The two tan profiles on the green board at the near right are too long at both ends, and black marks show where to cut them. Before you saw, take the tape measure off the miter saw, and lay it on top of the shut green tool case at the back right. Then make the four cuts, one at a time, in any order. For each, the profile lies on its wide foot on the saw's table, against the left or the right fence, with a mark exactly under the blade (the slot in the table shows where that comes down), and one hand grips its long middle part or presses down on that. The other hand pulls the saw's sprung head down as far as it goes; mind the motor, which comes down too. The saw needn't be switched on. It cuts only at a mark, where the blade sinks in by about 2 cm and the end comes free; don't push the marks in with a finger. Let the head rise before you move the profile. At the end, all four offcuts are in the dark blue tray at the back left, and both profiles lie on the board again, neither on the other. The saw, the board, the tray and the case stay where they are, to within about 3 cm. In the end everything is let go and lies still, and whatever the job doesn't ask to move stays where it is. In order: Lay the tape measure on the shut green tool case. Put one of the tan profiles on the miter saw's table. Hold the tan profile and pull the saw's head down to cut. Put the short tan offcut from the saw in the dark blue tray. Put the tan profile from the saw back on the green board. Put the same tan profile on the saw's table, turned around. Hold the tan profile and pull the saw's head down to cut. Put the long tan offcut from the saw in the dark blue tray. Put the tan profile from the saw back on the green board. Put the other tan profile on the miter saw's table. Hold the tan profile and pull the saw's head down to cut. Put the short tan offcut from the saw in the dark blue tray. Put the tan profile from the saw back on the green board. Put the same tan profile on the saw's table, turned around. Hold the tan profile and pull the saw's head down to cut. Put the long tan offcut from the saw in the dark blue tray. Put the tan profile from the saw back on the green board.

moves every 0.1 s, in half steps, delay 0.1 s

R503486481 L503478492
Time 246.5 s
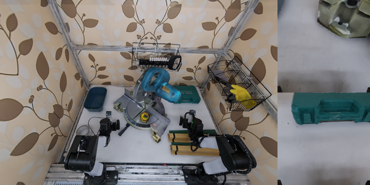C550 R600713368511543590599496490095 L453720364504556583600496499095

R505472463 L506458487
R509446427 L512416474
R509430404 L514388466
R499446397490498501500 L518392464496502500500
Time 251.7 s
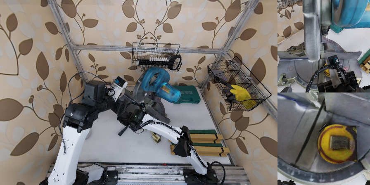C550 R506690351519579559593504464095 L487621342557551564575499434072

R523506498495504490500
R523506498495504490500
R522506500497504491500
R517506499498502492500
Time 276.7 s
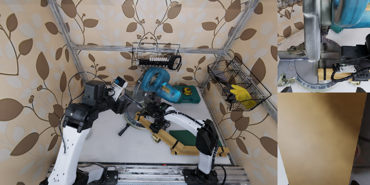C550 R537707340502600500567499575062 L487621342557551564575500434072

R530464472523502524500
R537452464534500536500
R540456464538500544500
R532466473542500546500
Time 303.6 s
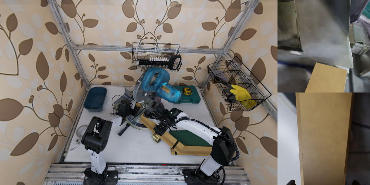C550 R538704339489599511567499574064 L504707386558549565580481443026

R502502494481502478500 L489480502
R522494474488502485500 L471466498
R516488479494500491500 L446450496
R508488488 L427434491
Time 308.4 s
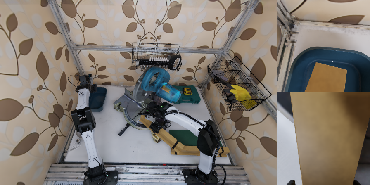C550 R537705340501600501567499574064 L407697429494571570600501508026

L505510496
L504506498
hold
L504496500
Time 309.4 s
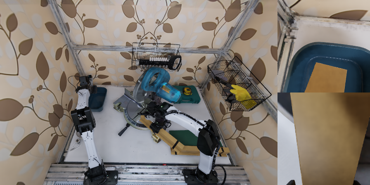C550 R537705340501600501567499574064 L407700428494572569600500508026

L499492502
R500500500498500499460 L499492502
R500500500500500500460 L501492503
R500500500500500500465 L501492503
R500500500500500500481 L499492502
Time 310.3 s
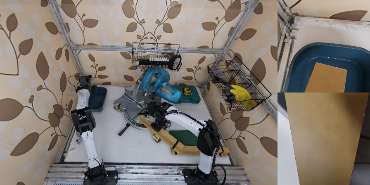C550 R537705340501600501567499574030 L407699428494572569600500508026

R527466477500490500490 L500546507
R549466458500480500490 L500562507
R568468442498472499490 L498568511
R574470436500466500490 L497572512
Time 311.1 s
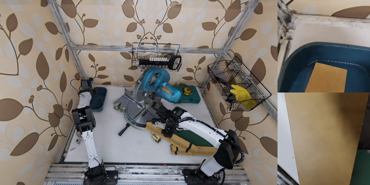C550 R553698326501600501550499587030 L406710430494570571600501508026

R568496461500466500490 L502564504
R583498456498464499490 L503564502
R566496464500470500490 L503562499494500498490
R569498478498470499490 L504560498492500497490
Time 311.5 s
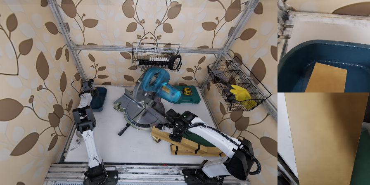C550 R563697321499600502538498593030 L406714431493569572600501508026

R577504490497468498490 L504556498492500497490
R592506497495468497490 L504552498492500497490
R574504493495470497490 L504550498492500497490
R568504501497470498490 L505546496492500497520
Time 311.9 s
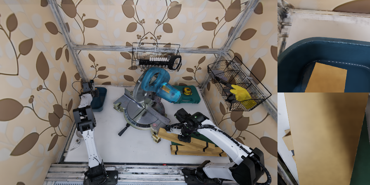C550 R574697322500600503531498595030 L405715432494569572600501508026

R570504514497470498490 L505542496492500497520
R582506524497472498490 L505540496494500498517
R565506518497476498490 L505540496494500498500
R560508522496472500490 L505536496494500498500
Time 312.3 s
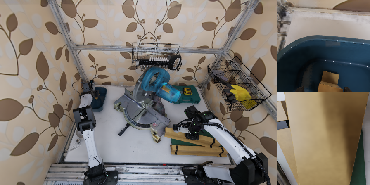C550 R586697325500600503523497597030 L405717432494570571600501508045

R563508528496472500490 L506530494494500498500
R575508539496474500490 L505518496
R559502538500476500490 L504508498
R557504541502474501490
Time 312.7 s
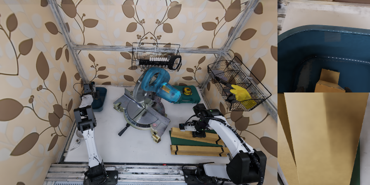C550 R598699330500600500516500599030 L406721431494571570600501507045

R562508540502474501490
R573514545500474500490
R552510533502480501490
R528534523503480499490 L499482497
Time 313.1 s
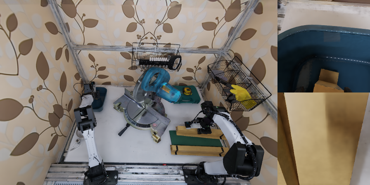C550 R608701335500600499509501600030 L406721431494571570600501508045

R513558513503484499490 L499464497
R507564507500490500490 L499460497
R505570503497492501490 L497426501
R505564508 L498394503
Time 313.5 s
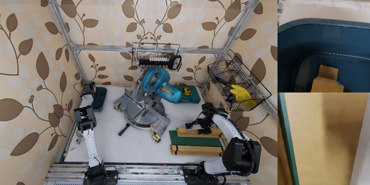C550 R609708336500600500503500600030 L407721430495574567600500508045

R506562506 L497378505507498500500
R505558503 L497372486506498502500
R505552503 L499372468
R505544503 L501374458
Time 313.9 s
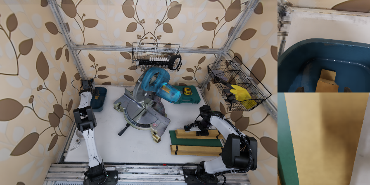C550 R609716337500600500502500600030 L406712430495573568600500508045

R504536500 L498364451506500502500
R503528499 L496368443506500502500
R504524498 L497384441
R503520495497500501540 L508402439504504500500
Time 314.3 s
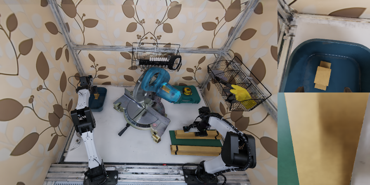C550 R609720338500600502502498600030 L408696424494573568600500508045

R503516492496500500540 L520416439506506499500
R502514489494500501534 L537420436506510499505
R501514487494500501507 L547412435509514501505
R501514487494500501500 L553402436511516502500
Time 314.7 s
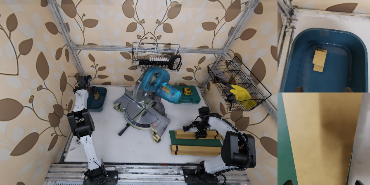C550 R609720339501600503502497600074 L411691415496575566600499507050

R503514485493500503500 L543410452512514503500
R500514486493500503500 L550412456513514501500
R500512488494498501500 L554422449512516500500
R497508491 L561424439509516501500
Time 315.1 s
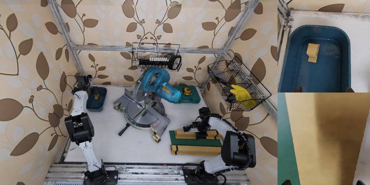C550 R610721337501600502502498600074 L418683407499573568600499502050

R498504496 L550424451511514502500
R497488501 L551418450511514502507
R497476501 L553422444509516501507
R499464502 L558426432507516500500
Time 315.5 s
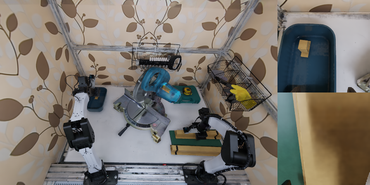C550 R610722336500600500501500600074 L425676400502572570600500497056

R498462503 L548434443507514500500
R498444503 L551432443507514500500
R497428501 L553434439507514500500
R497412501 L560434429506516499500
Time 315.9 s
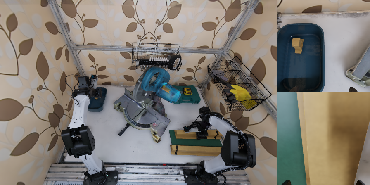C550 R610717337500600500501500600074 L432669393506571570600500492056

R497426498 L549440441506514499500
R497454491499528502500 L549436441507514500507
R495476485496556502500 L552440438506514499507
R497482491499582502500 L561438427506516499500
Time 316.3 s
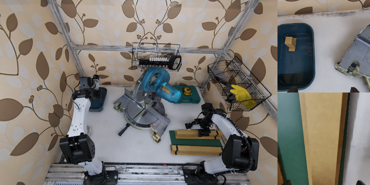C550 R610710337500600500509500600074 L439662386510570571599500486063

R497482498500572500500 L547442438506514499500
R497482501503578499500 L548440436507516497500
R497482501503586499500 L551442435507516497500
R498482503503596499500 L560438429507520497500
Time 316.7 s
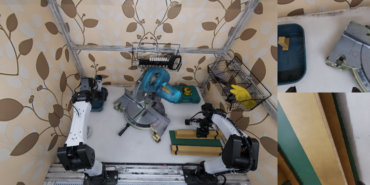C550 R610710336500600499544501590074 L446656379514569571598499481063

R498482503504580498500 L551440440508516498500
R498482506506582499500 L549436439509518497500
R498482506506588499500 L552434438509518497500
R500482507506598499500 L560426432512522496500
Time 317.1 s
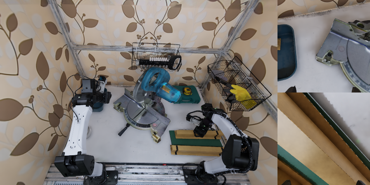C550 R610710335501600498575501567074 L454652371520569570596498474063

R498482506506580499500 L549428439514518497500
R498482506506582499500 L547424438515520495505
R498482506506588499500 L550424437515522495505
R498482506506598499500 L560422432515526495500
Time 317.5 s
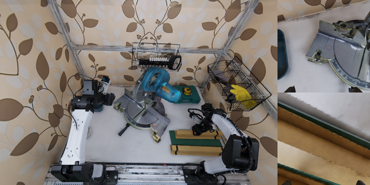C550 R610710335501600498594500533074 L461644365527566570594498465067

R497482508506580499500 L551432440513522494500
R497482508506582499500 L550430437515522495500
R499482509506588499500 L550428437516524494500
R499482509506598499500 L560424429517528492500
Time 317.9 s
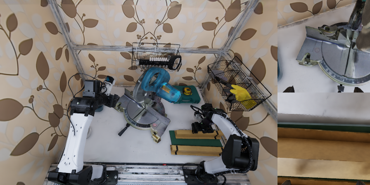C550 R610710334501600497600499494074 L470638358536563569590498456067

R499482509506580499500 L544430438516522494500
R499482509507582497500 L545430437516522494500
R498482511507588497500 L548428436514524493500
R500482512507598497500 L557426430515528491500
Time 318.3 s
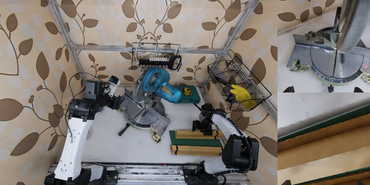C550 R610710334501600497592498461074 L477631352543559568585498447067

R500482512507580497500 L542436439514522493500
R501482510507598497500 L538444441513520491500
R500482512507620497500 L535444442513520491500
R501482510507644497500 L527448451512516493500
